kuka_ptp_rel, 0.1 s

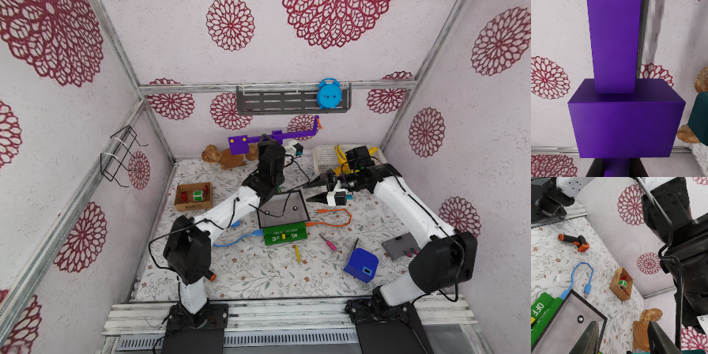R joints 12 90 83 -53 -74 -112, 284 -73 314, -8 97 -25, 57 25 78, 40. L joints -40 105 89 14 -49 88, 477 62 375, 99 15 0, 0 -1 -100, 18. Camera -121 67 881, 64 -1 -77, -3 -100 -2

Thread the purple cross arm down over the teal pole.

R: PTP_REL {A1 0.00, A2 0.00, A3 0.00, A4 0.00, A5 0.00, A6 0.10}
R: GRIP(41.3)
L: PTP_REL {A1 -0.23, A2 -0.02, A3 -0.50, A4 0.12, A5 -0.29, A6 -0.22}
L: GRIP(0.0)
